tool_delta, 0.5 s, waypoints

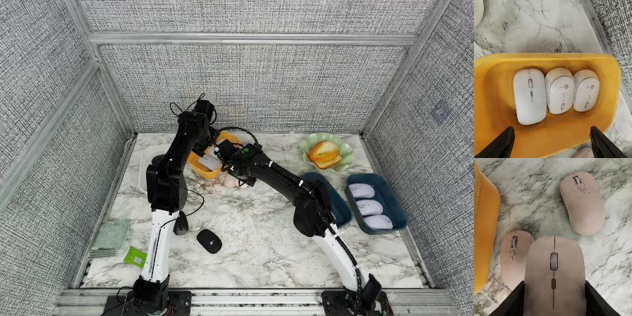R 43 788 561, 16 87 47, 87 10 -48, 55. L -119 758 686, 4 92 39, 57 -35 74, 75. Camera 881, 1 77 63, 100 -1 0

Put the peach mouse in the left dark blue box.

R501504496498500499481 L495490504505498500501
